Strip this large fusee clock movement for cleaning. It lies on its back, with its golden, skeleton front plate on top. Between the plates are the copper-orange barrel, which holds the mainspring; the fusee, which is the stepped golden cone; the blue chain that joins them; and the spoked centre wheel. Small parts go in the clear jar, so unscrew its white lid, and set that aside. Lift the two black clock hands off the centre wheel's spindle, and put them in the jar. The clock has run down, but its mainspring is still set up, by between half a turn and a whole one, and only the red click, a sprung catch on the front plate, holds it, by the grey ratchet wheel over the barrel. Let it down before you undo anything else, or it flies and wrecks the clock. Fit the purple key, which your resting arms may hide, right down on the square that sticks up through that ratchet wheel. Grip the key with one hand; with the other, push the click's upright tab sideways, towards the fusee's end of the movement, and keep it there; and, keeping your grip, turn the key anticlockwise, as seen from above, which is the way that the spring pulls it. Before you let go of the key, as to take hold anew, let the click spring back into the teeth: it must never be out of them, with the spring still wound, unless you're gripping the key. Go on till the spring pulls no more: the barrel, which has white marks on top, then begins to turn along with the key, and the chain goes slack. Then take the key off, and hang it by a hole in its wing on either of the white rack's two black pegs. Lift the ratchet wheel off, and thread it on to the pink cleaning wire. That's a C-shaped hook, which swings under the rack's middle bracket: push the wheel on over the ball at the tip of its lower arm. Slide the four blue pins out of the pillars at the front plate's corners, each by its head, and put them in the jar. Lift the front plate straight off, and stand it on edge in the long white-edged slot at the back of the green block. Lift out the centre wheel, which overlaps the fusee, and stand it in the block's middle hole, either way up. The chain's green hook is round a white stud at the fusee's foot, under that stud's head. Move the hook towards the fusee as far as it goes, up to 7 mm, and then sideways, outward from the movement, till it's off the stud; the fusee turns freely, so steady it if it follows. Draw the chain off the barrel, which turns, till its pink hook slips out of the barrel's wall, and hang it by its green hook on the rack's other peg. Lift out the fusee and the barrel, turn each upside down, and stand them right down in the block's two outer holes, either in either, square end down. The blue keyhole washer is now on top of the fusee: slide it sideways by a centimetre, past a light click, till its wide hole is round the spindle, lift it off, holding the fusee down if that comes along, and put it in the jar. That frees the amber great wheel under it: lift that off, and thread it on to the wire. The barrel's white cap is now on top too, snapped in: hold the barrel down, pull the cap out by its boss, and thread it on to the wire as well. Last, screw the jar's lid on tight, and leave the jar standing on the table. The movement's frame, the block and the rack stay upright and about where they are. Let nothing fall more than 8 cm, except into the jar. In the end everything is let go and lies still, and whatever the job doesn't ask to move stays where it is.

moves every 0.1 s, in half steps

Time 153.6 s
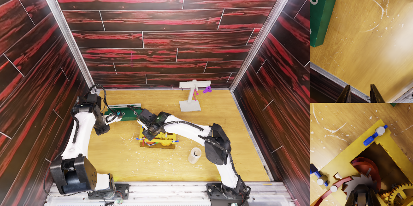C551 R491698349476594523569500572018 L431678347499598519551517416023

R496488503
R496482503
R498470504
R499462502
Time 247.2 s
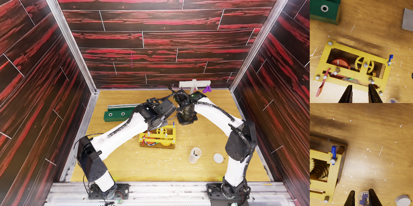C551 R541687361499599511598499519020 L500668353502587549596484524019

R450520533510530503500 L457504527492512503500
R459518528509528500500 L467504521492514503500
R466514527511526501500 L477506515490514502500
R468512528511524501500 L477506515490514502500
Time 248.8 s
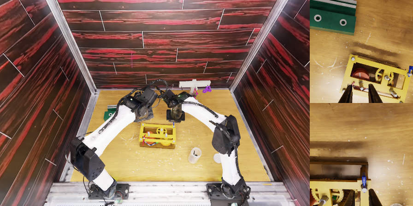C551 R528693368498599515600503495020 L484667361500590544597490520019

R499504506505502494500 L512496506498506495500
R499504506505502494500 L512496506498506495500
R500504504505502496500 L511498505500504496500
R500504504 L509504505
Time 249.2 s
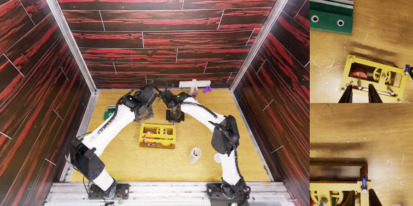C551 R528693368500599516600501494020 L485666361503590544597488519019

R500502504 L505506503
L504506505
L504504505
L502504505
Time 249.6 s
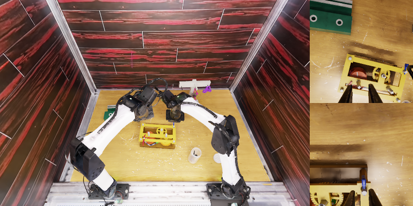C551 R528693369501598517600500494020 L485666361503590544598487518019

L502504505
L501504503
hold
hold
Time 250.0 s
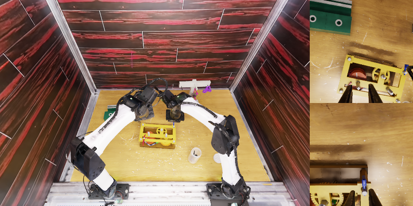C551 R528693369501598518600500494020 L486667362504590544598487518019

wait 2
R503506499
R504510500
R507518499
R510522498
R509520500
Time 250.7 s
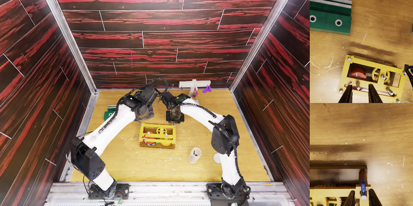C551 R529696368502599517600499494020 L486667362504590544598487518019

R507514504
R504512505
R507512504
R505508503
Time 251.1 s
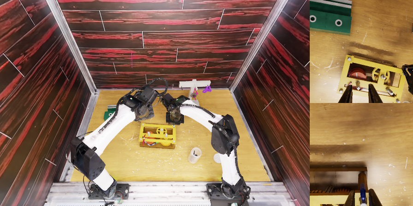C551 R529699368502599516600499494020 L486667362504590544598487518019

R505502503
R503498504
R505498503
R506498501
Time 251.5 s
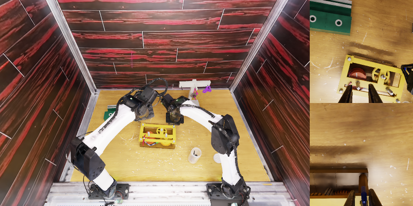C551 R529700369501599517600500494020 L486667362504590544598487518019

R506496501
R507496499
R507496499
R507496499
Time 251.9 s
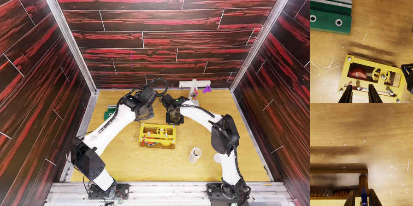C551 R529701369501598517600500494020 L486667362503590544598487518019

R507494499
R505494498
R505492498
R504492497
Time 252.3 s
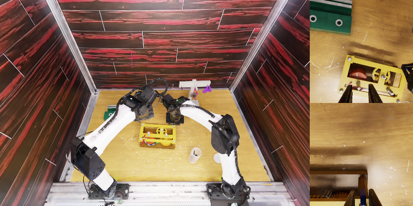C551 R529701369501598517600500494020 L486667362503590544598488518019

R501492498
R501492498
R501492498
R501492498
R501492498
R500494500502500501480
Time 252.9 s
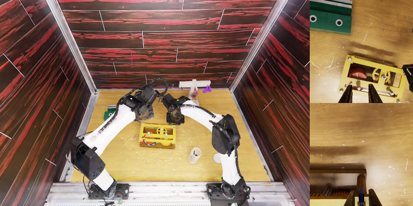C551 R530700369501599517600500494013 L486667362503590544598488518019

R497498501502500501480
R497500501502500501495
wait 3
R498500504
R500500504
R499500511
R501500516
R502500523
R500500531
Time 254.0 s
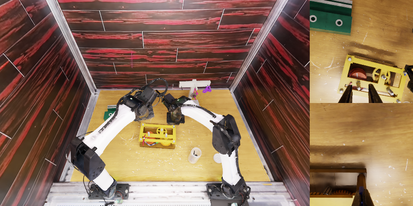C551 R530700369500599517600501494005 L486667362503590544598488518019

R500498536
R500498540
R501498541
R502498539
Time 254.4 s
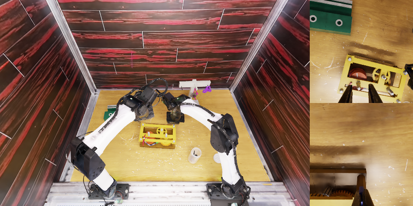C551 R530700369501599514600500495005 L486667362503590544598488518019

R501498541506502501496
R502498544508502502496
R501498541509502500496
R501498541509504500496
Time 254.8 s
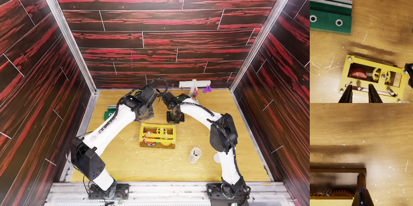C551 R530700370500599513600500496005 L486667362503590544598488518019

R502498539509504500496
R502498539509504500496
R502498539511504501496
R501498537511504501496
